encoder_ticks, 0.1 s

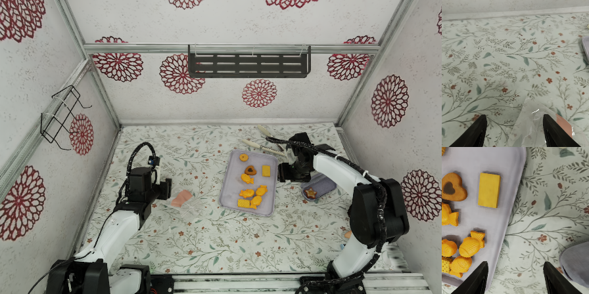R joints 12 100 73 -48 -4 12, 367 -213 88, 26 11 -96, 4 -99 -11, 63. L joints -4 66 31 -2 3 2, 337 271 126, 80 -11 -59, -14 -99 1, 62. Camera -139 59 877, 65 -1 -76, -1 -100 0
2189,3191,2879,1498,2003,2179,63,2001,2794,2400,2023,2080,2072,62

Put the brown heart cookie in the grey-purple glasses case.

2310,3340,3085,1447,2141,2450,63,2001,2794,2400,2023,2080,2072,61
